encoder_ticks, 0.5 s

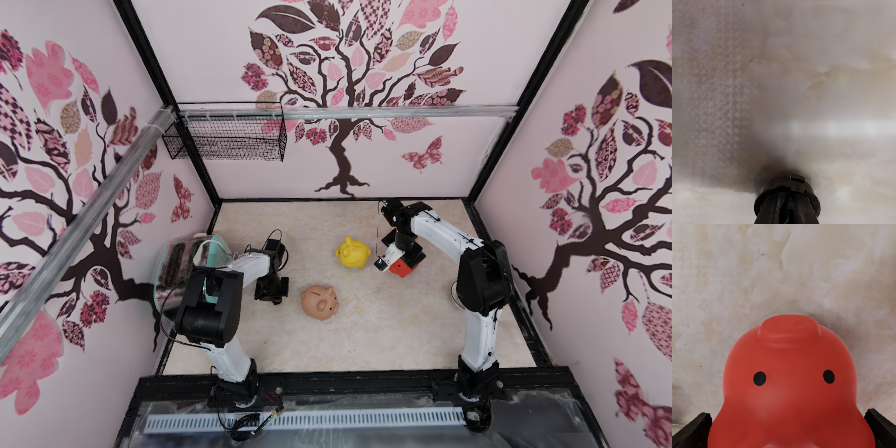R joints 23 114 95 -68 9 -104, 374 -175 104, 12 -13 -98, 80 59 2, 89. L joints -10 99 54 -45 0 -11, 271 256 15, 0 1 -100, 1 -100 -1, 8. Camera -135 62 883, 65 -1 -76, -2 -100 0
2312,3349,3132,1278,2156,868,89,1932,3173,2663,1532,2053,1927,8

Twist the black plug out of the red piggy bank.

2323,3343,3225,1178,2151,884,90,1935,3142,2695,1461,2059,1924,7
